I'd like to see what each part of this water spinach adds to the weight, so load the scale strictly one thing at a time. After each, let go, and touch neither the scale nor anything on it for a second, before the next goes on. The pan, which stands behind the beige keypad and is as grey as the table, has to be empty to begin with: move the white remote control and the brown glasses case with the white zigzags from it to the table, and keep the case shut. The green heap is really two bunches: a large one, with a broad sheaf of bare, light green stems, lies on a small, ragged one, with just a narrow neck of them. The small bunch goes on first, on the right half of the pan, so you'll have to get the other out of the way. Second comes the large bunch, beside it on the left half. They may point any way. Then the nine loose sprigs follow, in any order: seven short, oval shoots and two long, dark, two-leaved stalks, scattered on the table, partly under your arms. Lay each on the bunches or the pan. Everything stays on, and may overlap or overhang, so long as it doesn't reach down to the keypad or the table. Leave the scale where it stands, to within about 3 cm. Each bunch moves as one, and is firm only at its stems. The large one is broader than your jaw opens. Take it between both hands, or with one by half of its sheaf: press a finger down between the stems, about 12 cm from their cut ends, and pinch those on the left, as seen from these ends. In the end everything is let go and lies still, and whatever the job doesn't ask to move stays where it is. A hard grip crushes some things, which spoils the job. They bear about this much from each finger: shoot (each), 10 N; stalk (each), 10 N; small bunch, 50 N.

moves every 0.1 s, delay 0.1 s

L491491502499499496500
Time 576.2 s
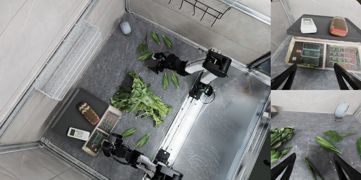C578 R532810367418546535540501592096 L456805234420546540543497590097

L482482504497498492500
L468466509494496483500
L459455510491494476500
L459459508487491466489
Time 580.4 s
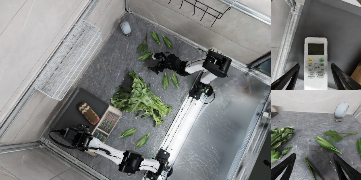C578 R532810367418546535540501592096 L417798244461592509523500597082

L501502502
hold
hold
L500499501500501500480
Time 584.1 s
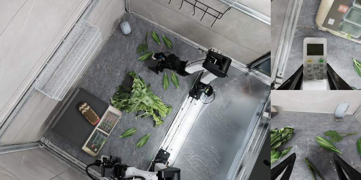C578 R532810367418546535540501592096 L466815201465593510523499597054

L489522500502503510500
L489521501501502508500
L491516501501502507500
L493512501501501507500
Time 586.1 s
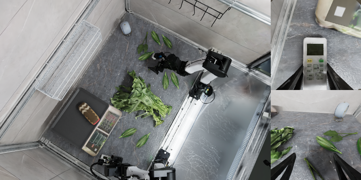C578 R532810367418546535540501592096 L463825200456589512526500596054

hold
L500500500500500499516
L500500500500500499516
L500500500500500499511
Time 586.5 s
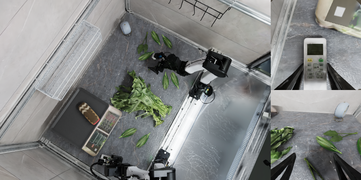C578 R532810367418546535540501592096 L463825200456589512526500596063

hold
hold
hold
L503487499
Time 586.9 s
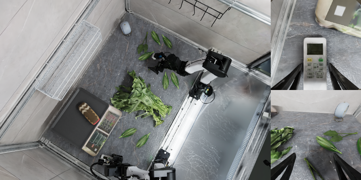C578 R532810367418546535540501592096 L464826200457589512526500596069

L505474498
L503461503500502501500
L501456509500504500500
L498458526500507497500
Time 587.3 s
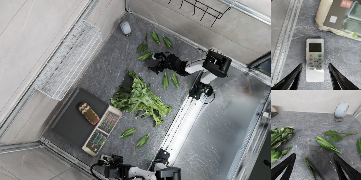C578 R532810367418546535540501592096 L464817200455588512526500596069

L497461540499510495500
L491461555498513494508
L487463559497513493508
L482469562496513492510
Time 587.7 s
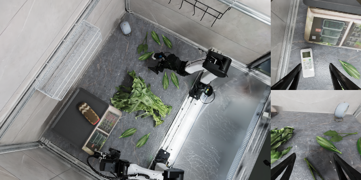C578 R532810367418546535540501592096 L459801215456588519541500591074

L482474562496514492506
L481477563496514493509
L480477564496514494507
L479481563496513495506
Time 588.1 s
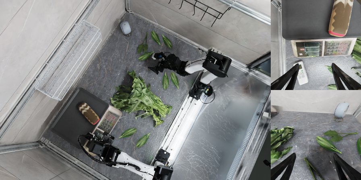C578 R532810367418546535540501592096 L450788238463589526557500582086

L480485561496513495500
L484493552495510495500
L486497546496509495500
L491506536496506495500
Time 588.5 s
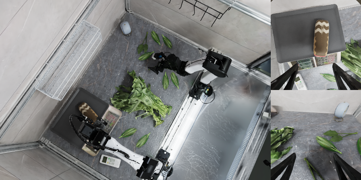C578 R532810367418546535540501592096 L441780259467589531568500573089

L493512529496505496500
L499515517496503496500
L502513509497502496500
L502510503497501497500
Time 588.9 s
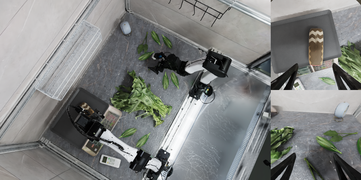C578 R532810367418546535540501592096 L438780267471591531571499570089

L501506503
L500507504
L499509504
L500508504
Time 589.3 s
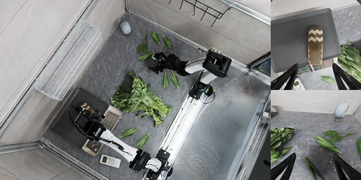C578 R532810367418546535540501592096 L438781267472591530571499570089

L500505503
hold
L499497500
L499498499
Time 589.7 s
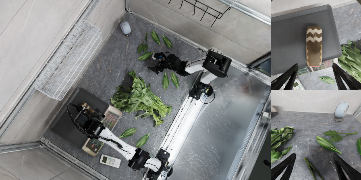C578 R532810367418546535540501592096 L439783268474592529572498569089

hold
hold
hold
hold
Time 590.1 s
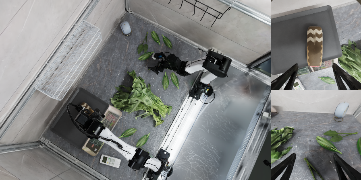C578 R532810367418546535540501592096 L438782268473592529572499570089

L493506506
L486512512
L482521516
L483528516
L487532513
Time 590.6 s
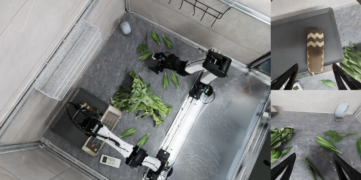C578 R532810367418546535540501592096 L435786271473592529572499569089

L486530512
L489522509502500503500
L493521506
L495518504
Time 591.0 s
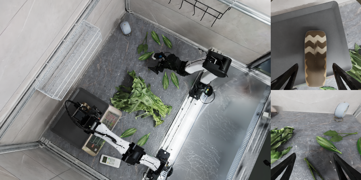C578 R532810367418546535540501592096 L432794274474592528572499569089

L496513503
L496510503
L498510502
L499508502
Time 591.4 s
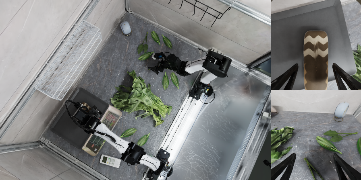C578 R532810367418546535540501592096 L432796274473592529572500569089

L499508501
L500508501
L500508501
L500507501
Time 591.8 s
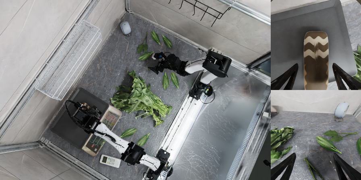C578 R532810367418546535540501592096 L431797274472592529572500569089

L500505501
L500503501
L500503500
L500502500
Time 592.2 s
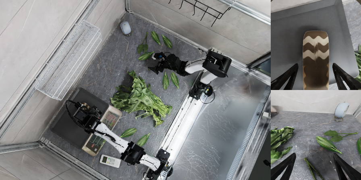C578 R532810367418546535540501592096 L431798274472592529572500569089

hold
hold
L500500500500500500481
L500499500500500500481
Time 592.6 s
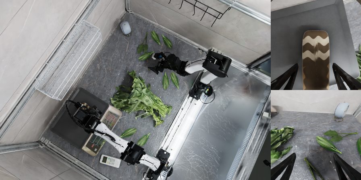C578 R532810367418546535540501592096 L431798275473592529572500569085

L500499500500500500489
L500499499
L500499500
L500499500
L500499500500500500485
